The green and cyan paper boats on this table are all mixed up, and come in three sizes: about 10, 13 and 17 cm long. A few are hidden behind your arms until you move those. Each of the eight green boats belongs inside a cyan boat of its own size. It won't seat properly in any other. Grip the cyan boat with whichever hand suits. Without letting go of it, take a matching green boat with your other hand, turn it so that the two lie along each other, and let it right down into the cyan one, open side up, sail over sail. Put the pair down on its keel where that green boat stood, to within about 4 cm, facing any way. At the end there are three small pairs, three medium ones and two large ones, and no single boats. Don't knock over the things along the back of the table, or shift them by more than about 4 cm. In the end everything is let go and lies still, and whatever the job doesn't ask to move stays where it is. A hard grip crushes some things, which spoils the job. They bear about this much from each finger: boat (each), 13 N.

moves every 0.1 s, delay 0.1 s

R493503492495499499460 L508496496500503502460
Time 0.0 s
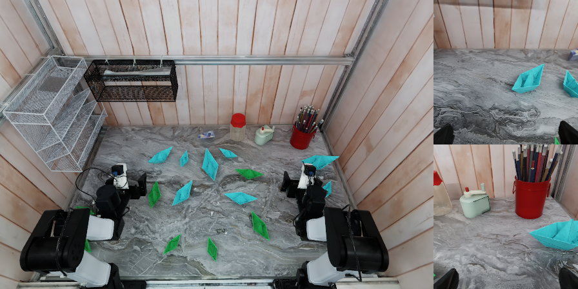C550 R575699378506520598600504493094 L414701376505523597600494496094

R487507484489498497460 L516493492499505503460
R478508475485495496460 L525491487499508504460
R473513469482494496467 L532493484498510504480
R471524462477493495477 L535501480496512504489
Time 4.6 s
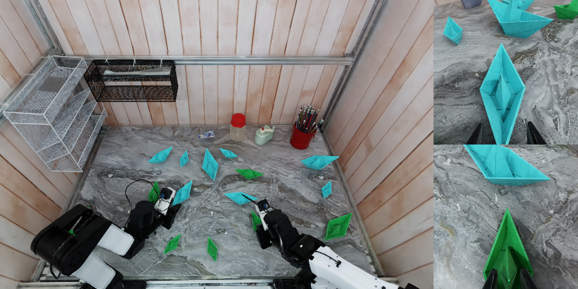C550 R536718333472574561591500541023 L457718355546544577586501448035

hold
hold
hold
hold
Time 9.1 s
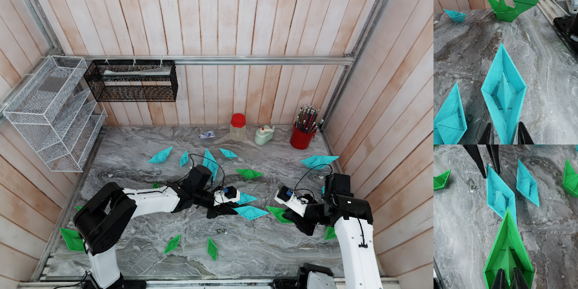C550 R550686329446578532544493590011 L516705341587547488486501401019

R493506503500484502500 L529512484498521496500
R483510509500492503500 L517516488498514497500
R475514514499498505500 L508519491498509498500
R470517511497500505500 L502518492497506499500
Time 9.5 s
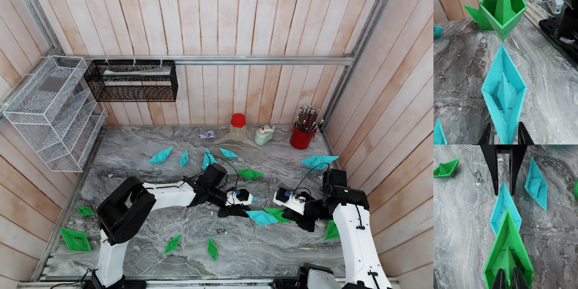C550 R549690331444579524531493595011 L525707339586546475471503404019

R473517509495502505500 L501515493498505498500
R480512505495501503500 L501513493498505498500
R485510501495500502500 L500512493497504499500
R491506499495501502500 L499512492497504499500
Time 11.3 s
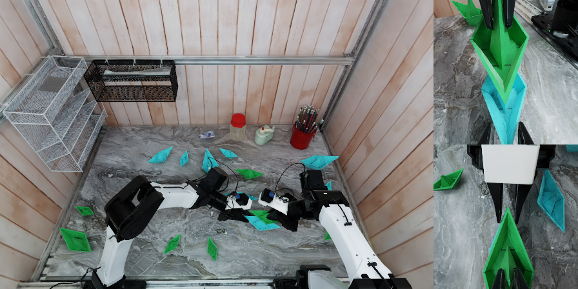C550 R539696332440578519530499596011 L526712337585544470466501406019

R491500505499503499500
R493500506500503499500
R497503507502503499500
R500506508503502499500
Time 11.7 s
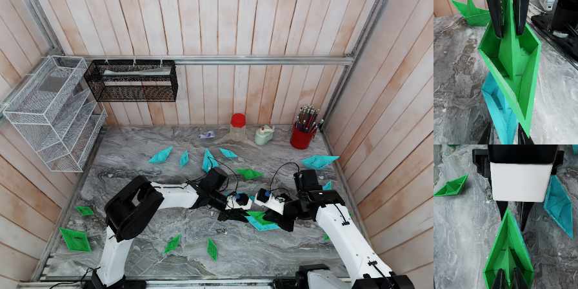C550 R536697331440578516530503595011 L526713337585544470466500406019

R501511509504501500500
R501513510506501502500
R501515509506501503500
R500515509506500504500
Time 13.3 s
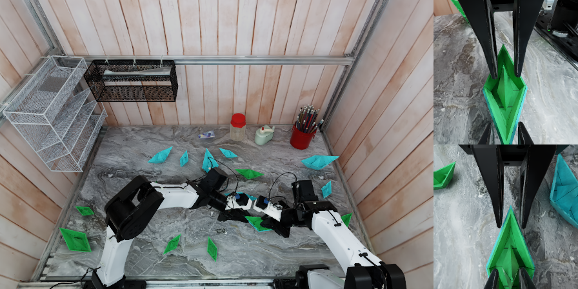C550 R536708332438576519532503595021 L526713337584544469466500406019

R504485497502498500500
R506479497502498500500
R507473499503498500500 L501502501
R508470499504498501500 L501504501
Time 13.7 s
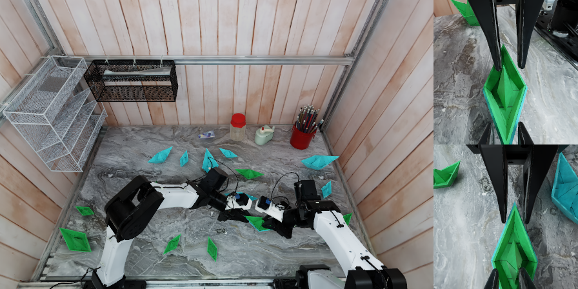C550 R538706331438576518532503595021 L526713337585544470466500406019

R503473512507497506514 L501508501
R498477525509495511514 L501513501501500500500
R493484538510493516507 L500516500
R491486547513492519500 L499517499
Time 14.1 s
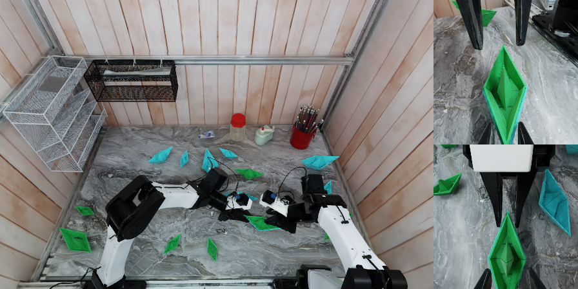C550 R539701334433572519530503595034 L526713337585543470466501406019

R490489553517492522500 L499515498
R490489556519492523500 L499514498
R489494554519492523500 L499512498
R489498551518492523500 L498512498499500502500
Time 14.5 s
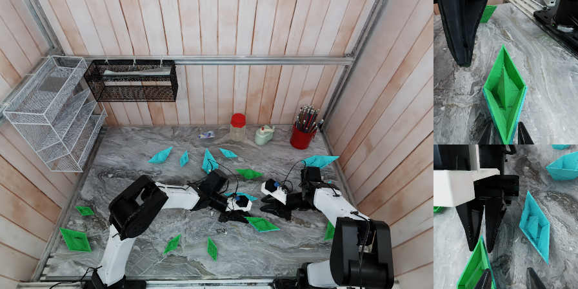C550 R536703347419556517524505597034 L526716338585543470466502406019

R489506541515492520500 L498510497
R489513532512493517500 L498509498
R493510520509495511500 L498508497
R496506511506497506500 L498508497
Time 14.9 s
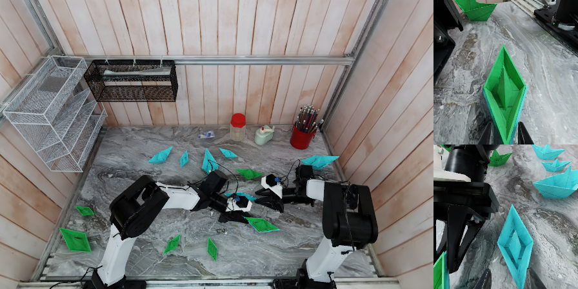C550 R533710357409539514517504598034 L526717338585543470466502406019

R499497509506499503500 L498508497
R500494507505499502500 L498508497
R500495506504499501500 L498507497
R500496505503499501500 L499505498
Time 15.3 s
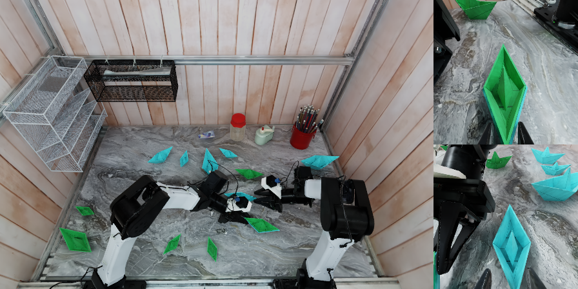C550 R532711358408536514516502599034 L526718337585544470466501406019

R499496505 L499503498
R500496505 L499503498
R500497504 L499503498
R500498502 L500502499
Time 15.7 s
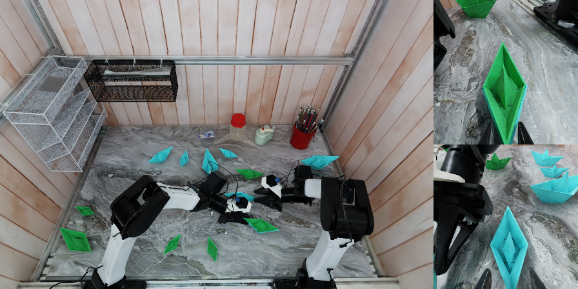C550 R532711359408535515516500599034 L526718337585544470466501406019

hold
hold
hold
hold
L500501499499500500516
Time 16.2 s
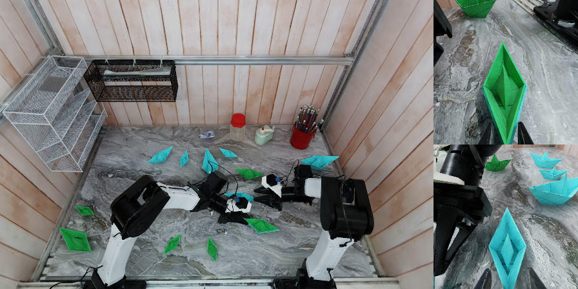C550 R532710359407535515515499599034 L526718337585544470466501406019

L500501499499500500516
L500492500500500499510
L500479503502500497500
L499473504502499497500
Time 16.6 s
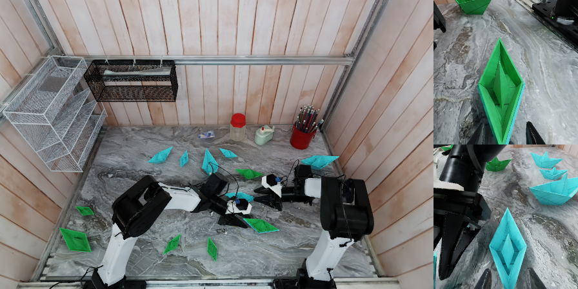C550 R532710359407535515515500599034 L526720336584545469466499406034

L498467505502499497500
L497459506503499497500
L497454506503499497500
L494449519502496497487
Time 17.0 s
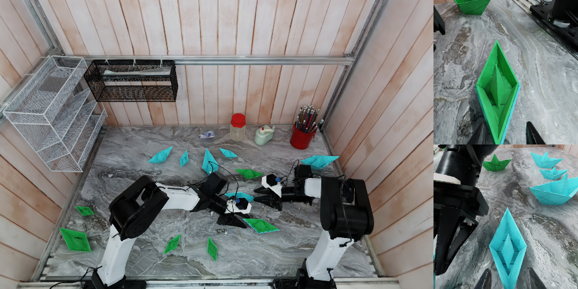C550 R532710359407535515515500599034 L525718335583546469466497406034

L492445532501492497487
L494452550501487498492
L495462562501484499500
L501469570501482500500
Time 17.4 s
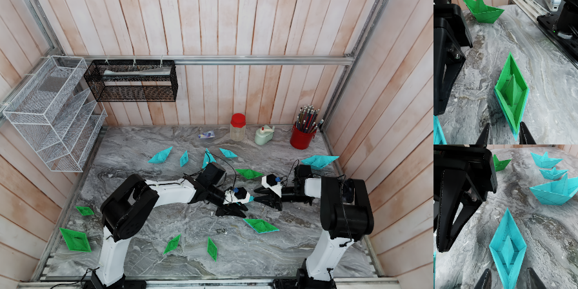C550 R532710359407535515515500599034 L523709343585546474472497404022

L505475572501481501500
L508485574500480502500
L508491574499479502500
L508495574500480501500
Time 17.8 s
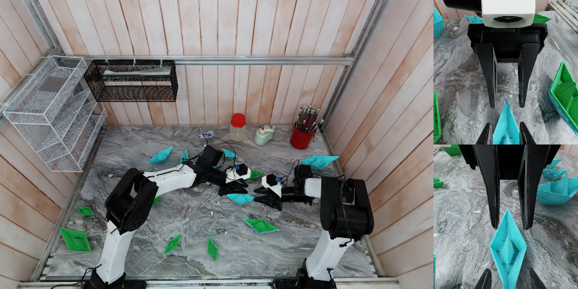C550 R532710359407535515515500599034 L525703364588547490489500401022

L508496573500480500500
L507500566500482499500
L506504559501485498500
L502502540501490498500
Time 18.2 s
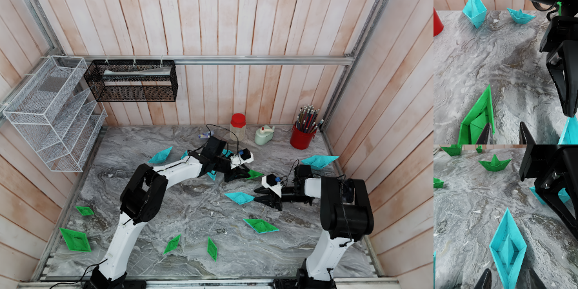C550 R532710359407535515515500599034 L529707383587549504505499400022

L499497525501494498500
L498488516502496497500
L499481515503497496500
L499481515503497496500
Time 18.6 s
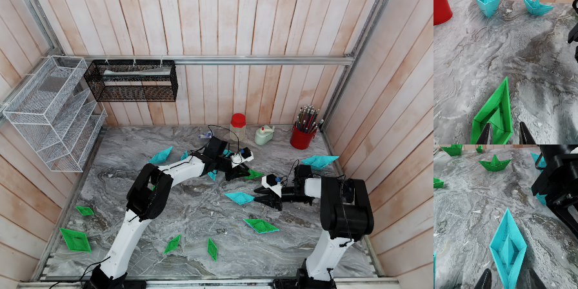C550 R532710359407535515515500599034 L529713387586551507510497401022

L499480515504497496500
L499481514504497496500
L499481514504497496500
L499482513503498496500
L499485510503498497500
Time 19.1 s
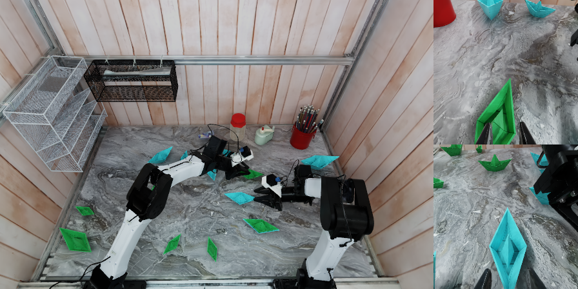C550 R532710359407535515515500599034 L529711389586550509511498401022

L499490506
L500496500
L501497498
L501497498
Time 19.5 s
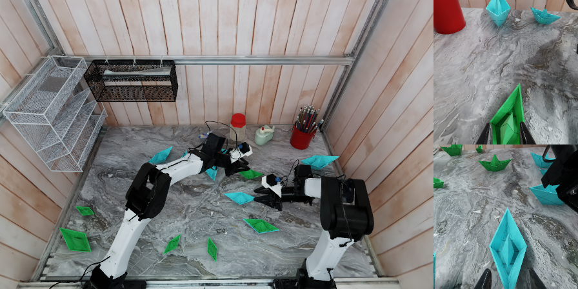C550 R532710359407535515515500599034 L529709392587548511513500401022

L500498498
L500498498
L500498498
L500498498
L500498498
L500498499
L499498499
L499498499
L499498499
L500498499
L500498499
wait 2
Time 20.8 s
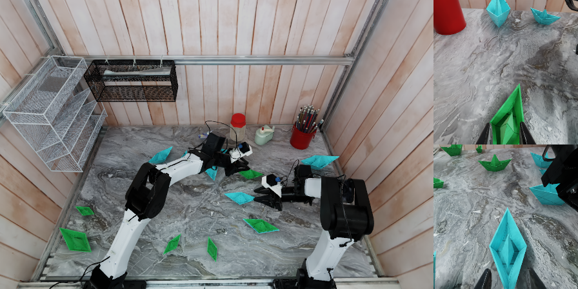C550 R532710359407535515515500599034 L529708392587548511513500401022

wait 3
R499503501 L503504499
R499506502 L506507498501501500500
R498511503 L507513499
R498514503 L509520500
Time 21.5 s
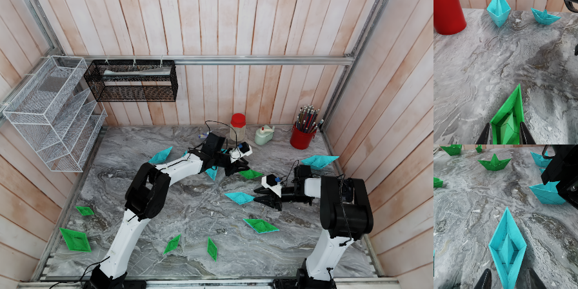C550 R532711360407535515515500599034 L529708392587548512513500401022

R497516502 L511527499
R496516501501499500500 L511535498
R496514498 L510539497
R497512495499499500500 L507541497496501502500
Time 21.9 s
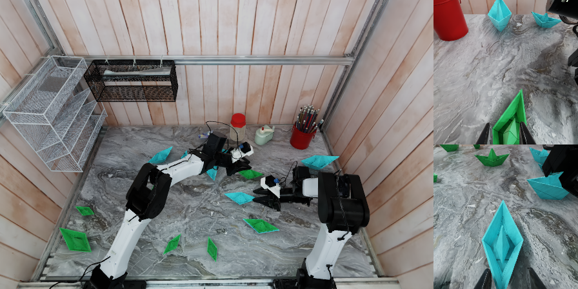C550 R532715361407534515515499599034 L530708392588546513513503401022

R497508494 L505535497496500502500
R497505494 L504530497496500502500
R497504494 L504526497497500502500
R497504494 L503527497496501502500
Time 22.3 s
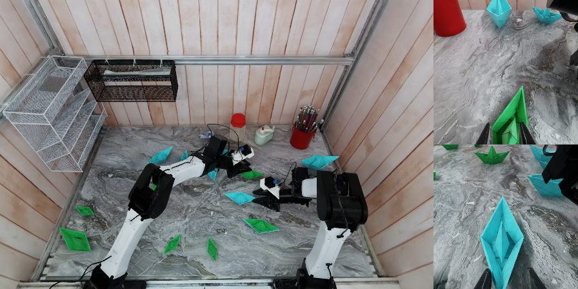C550 R532717361407534515515499599034 L531711392588546513513503401022

R497504494 L503527496496501502500
R497504494 L503527496496501502500
R498503495 L503523496497501502500
R499502497 L503513497
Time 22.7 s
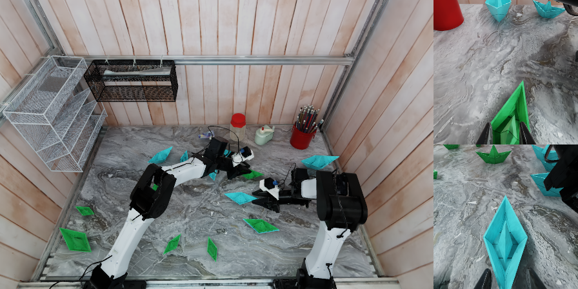C550 R531718360407534514515499599034 L531716392587548512513501401022

L502501500
L501495502
L501495502
L501495502
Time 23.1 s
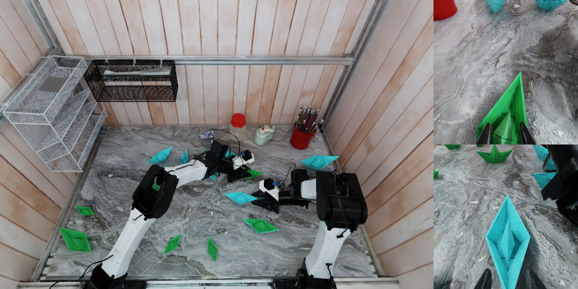C550 R531718360407534514515500599034 L532719391587549511512500401022

L501495502
L501495502
L500496501
L500498501
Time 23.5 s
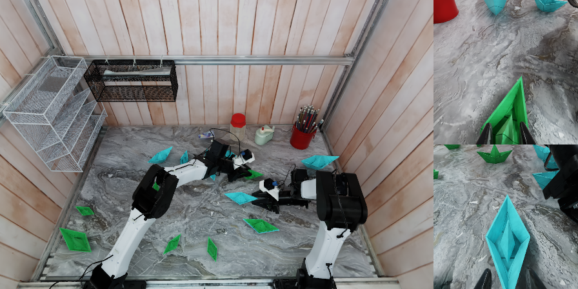C550 R531718360407534514515500599034 L532718391587548511512500401022

hold
hold
R500500500500501500482
R500500500500501500482
